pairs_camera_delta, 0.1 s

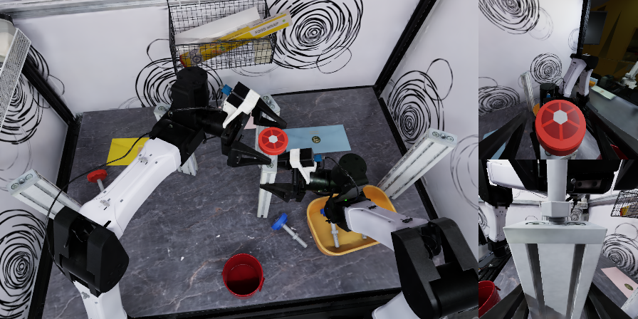R 65 35 705, -99 -11 3, 11 -87 48, 61. L 66 -36 581, 92 34 -20, -39 78 -49, 92. Camera 865, -1 -50 -87

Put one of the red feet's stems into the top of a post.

R: position x=+0 y=+4 z=+3 rotation rx=-0.7 ry=-0.1 rz=-0.7 grip=-22 | L: position x=-3 y=-6 z=-19 rotation rx=+2.2 ry=+0.8 rz=-1.0 grip=+1
